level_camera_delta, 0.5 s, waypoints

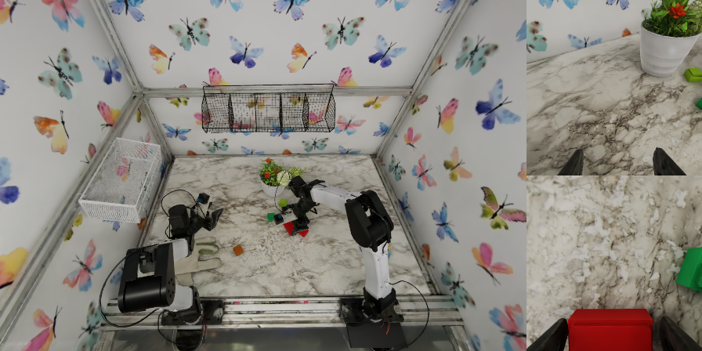R 109 874 431, -37 91 -18, -43 1 90, 79. L -199 784 465, 48 35 80, 86 0 -51, 53. Camera 897, 0 78 63, 100 0 0

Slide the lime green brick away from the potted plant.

R501505498500501500501 L500500500500500500499
